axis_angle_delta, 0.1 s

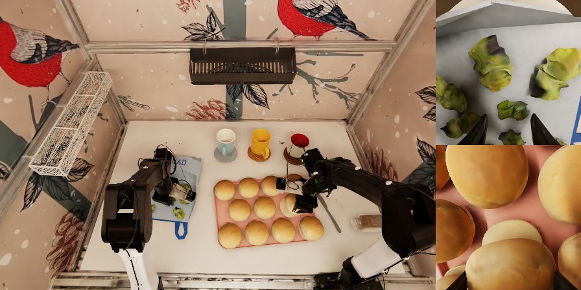R 270 -207 59, -1 30 -96, 94 -31 -11, 70. L 358 268 23, 2 -1 -100, -93 37 -3, 49. Camera -74 108 897, 61 -5 -79, -10 -99 -1

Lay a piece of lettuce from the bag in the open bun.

right position: 0.2 0.6 1.5; rotation: 0.97 -0.19 0.17 15.4; gripper: 6.8
left position: -0.3 0.0 -0.7; rotation: 0.10 0.94 0.33 1.4; gripper: 2.7
